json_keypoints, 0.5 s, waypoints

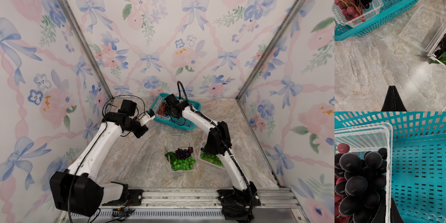R 511 34 90, 55 10 -83, -32 -89 -32, 4. L 304 197 195, 32 -38 -87, -78 -63 -1, 0. Camera -49 74 797, 63 0 -78, 0 -100 0
{"right": {"points": [444.3, 21.7, 188.9, 514.5, 44.3, 93.5, 506.8, 23.2, 85.8]}, "left": {"points": [266.0, 242.4, 299.2, 296.3, 190.4, 194.9, 311.9, 203.1, 195.1]}}

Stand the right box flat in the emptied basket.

{"right": {"points": [455.1, 27.2, 142.4, 521.1, 44.9, 43.3, 514.4, 26.9, 37.6]}, "left": {"points": [265.9, 242.2, 299.2, 295.9, 189.8, 195.0, 312.0, 202.9, 195.1]}}
